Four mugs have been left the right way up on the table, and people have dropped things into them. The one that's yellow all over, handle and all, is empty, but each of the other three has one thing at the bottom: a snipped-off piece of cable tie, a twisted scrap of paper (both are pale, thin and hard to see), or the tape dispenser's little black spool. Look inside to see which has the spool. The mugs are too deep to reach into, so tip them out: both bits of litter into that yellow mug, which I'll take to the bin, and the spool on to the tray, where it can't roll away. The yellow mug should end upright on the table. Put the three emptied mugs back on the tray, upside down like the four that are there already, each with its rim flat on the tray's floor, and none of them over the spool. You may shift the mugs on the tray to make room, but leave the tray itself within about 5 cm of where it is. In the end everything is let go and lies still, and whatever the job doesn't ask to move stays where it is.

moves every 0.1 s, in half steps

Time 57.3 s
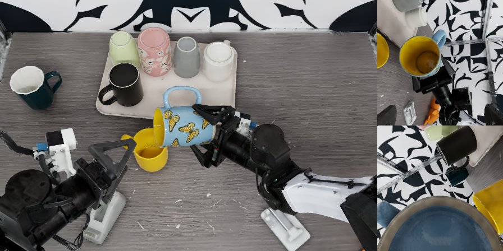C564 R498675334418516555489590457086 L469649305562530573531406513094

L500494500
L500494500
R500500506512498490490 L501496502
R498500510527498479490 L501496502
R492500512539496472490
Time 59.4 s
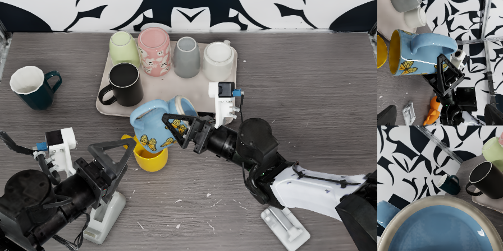C564 R489665335415508552541572556086 L469649305562529573530405512094

R466516482549490468490
R464514483549490468490
R464514483549490468490
R467516486552490468490
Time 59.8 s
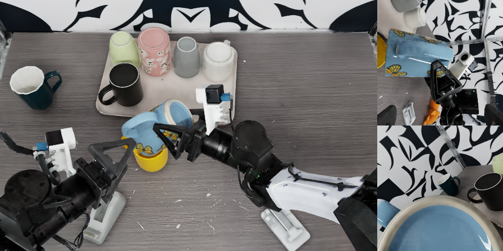C564 R485663333414506550546550573086 L469649305562529573530405512094

R468518488551492467490
R471540488537492460490
R475558487525492455490
R475562495510492444490
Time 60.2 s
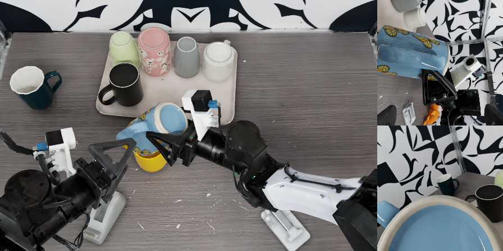C564 R482663331413509548548527583086 L469649305562529573530405512094

R476558502502494438490
R479526513497494444490
R488498513495494454490
R501492531493492461490
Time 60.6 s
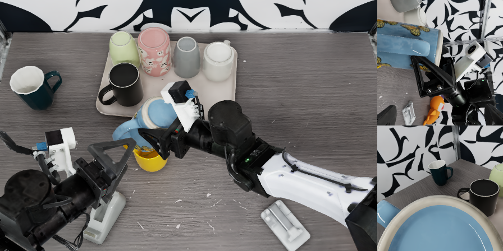C564 R478662335416527547551515585086 L469649305562529573530405512094

R510498552491492463490
R514518541489492469490
R516546549488492471490
R509582550483488468490
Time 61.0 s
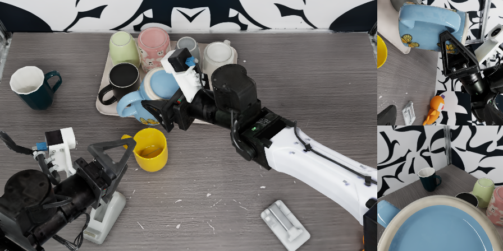C564 R481653346419531549553507584086 L469648305562529573530405512094

R502594554480484467490
R500592558481484469490
R501582560484486472490
R497574555485486476490
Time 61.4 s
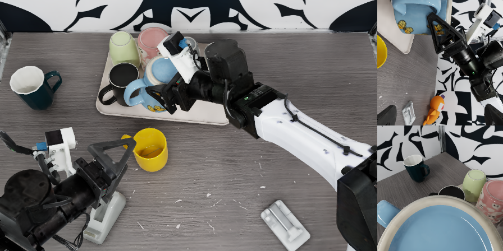C564 R481660360422541547552503585086 L469648305562529573530405512094

R495582549486484478490
R497596545485484476490
R496604541483484478490
R495612534482484476490
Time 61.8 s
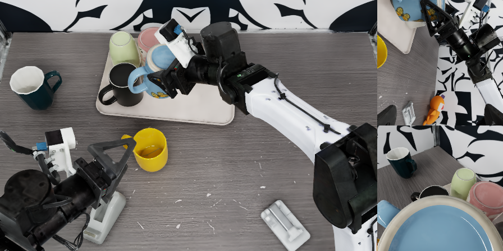C564 R481667371424547545551498586086 L469648305562529573530405512094

R496608522483484478490
R494598511483484480490
R493588504483486483490
R493570492484488487490
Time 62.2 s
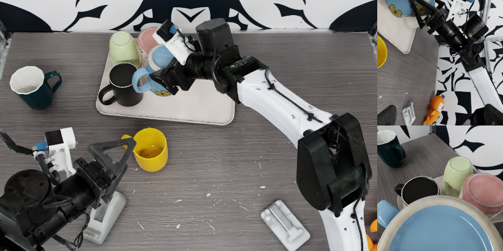C564 R481675378427552544549495587086 L469648305562529573530405512094

R492568488484488487490
R495566485484488487490
R492568488485490489490
R495572485484490487490
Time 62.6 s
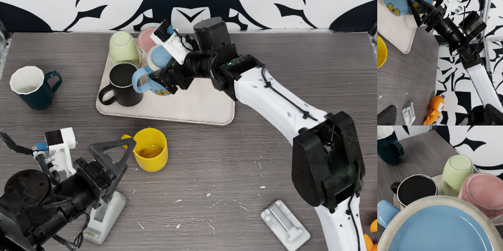C564 R480677379427554543547493588086 L469648305562529573530405512094

R497576484482490489490
R497574487484492487490
R497572487484492487490
R498564486484492490490
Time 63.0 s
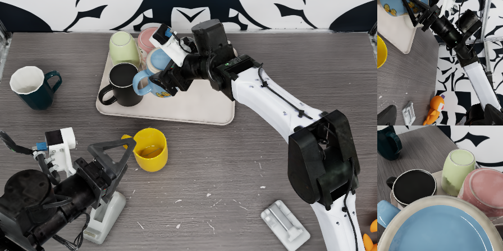C564 R479680380428555542546493589086 L469648305562529573530405512094

R500558484484494490490
R500554482484494490490
R500552482485494492490
R500552482485494492490
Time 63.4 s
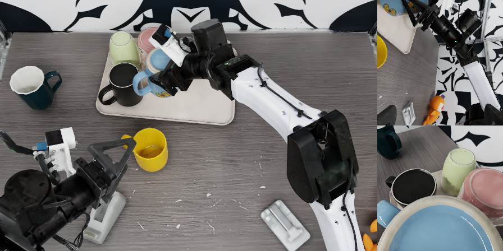C564 R479680380428556541545492589086 L469648305562529573530405512094

R500554482483494493490
R500550482483494493490
R498538483488496495490
R498518486490496498490
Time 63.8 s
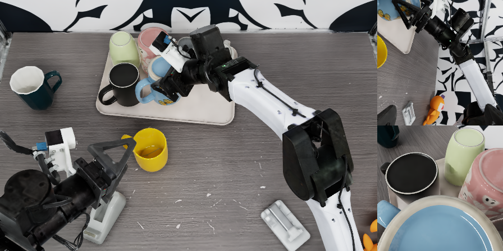C564 R480688378430561537544496590086 L469648305562529573530405512094

R496498490
R495490494
R495490497
R497492500
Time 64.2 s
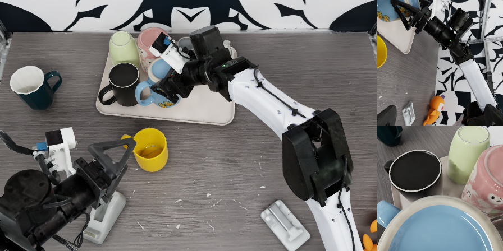C564 R480688378430562535543498590086 L469648305562529573530405512094

R497492500
R497494500
hold
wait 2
R493506501 L494502502503496516500
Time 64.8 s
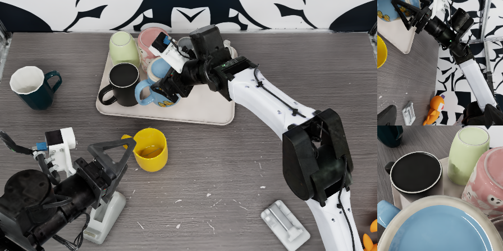C564 R480688378429561535543498590086 L469648305562529573530405512094

R489514502 L490504506505494530500
R489522502 L478510514507492544500
R490532504 L466522519506492553500
R493538504 L450538528504494560500
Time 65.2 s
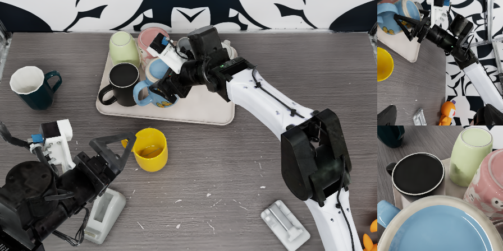C564 R478688377429561535542497591086 L467647307554535576546411508094

R497542505 L438546532501496562500
R498538504 L425548538500498561500
R500536503 L422548538500502558500
R500538500 L441540527500506545500
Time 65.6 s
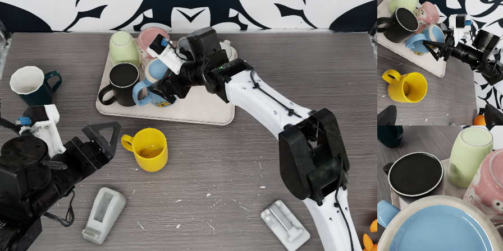C564 R478689378428560536542497591086 L455653316537548579568428512094

R502542499 L447540524498512541500
R503546497 L446532526499514538500
R503546497 L437530534499514538500
R503546497 L437532534497516537500
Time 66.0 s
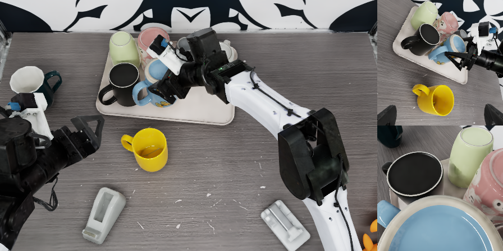C564 R478690378428560536542496591086 L444657323528555579580442513094

R503544497 L439534534498518534500
R503540497 L439534534499518533500
R505538496 L462524520500518524500
R503538497497502497514 L463520521500518521500
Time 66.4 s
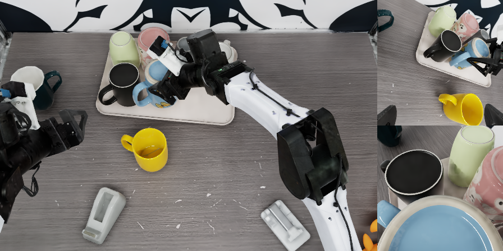C564 R478691378428560536542496591086 L434662328522561576588453512094

R503534497497502497508 L457516529501518523500
R502524499497502497507 L439524539500516524500
R506526495495504497500 L458522528500514518500
R516530488491504492500 L460520527500516518500
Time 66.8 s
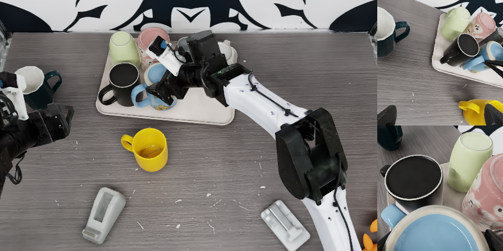C564 R476690379426556538542494591093 L425666334518564575593463509094

R524528485488504492500 L455516531503518519500
R527516485491504492500 L437520541503518521500
R523502490492504494500 L455520528500514516500
R528484492496504495500 L460520527500518516500
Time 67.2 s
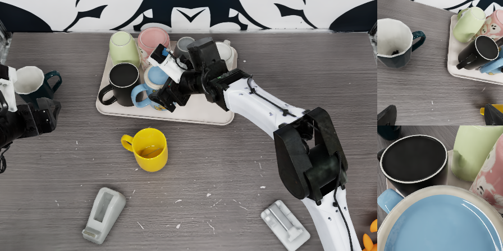C564 R478696377428560535542497591093 L415669339515566573596473504094

R533466492 L457518532502520517500
R541460489 L437524541500518518500
R533456490 L455524528499516514500
R536450490 L460526527499518514500
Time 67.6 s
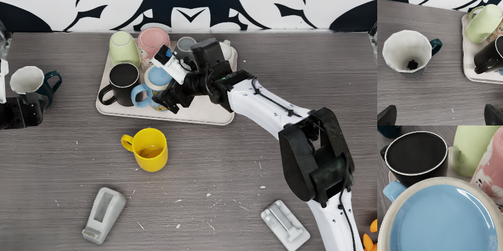C564 R480695375428560535543497590093 L405673346513568572598482499094

R539448487 L461524528500520516500
R544450486 L454524532500520516500
R541450489 L458528525498518513500
R532458491 L476522512498516507500
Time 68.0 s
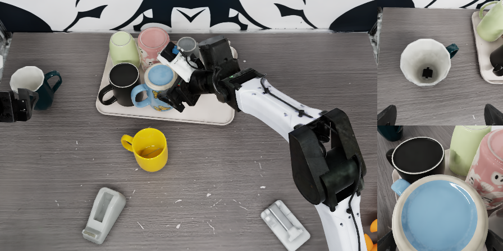C564 R484690374428560536544497590093 L397675351512569571599491493094

R531464487 L487520509498518507500
R529470485 L492520507497518505500
R531470484 L492524507497518505500
R529468488 L494526502495516504500
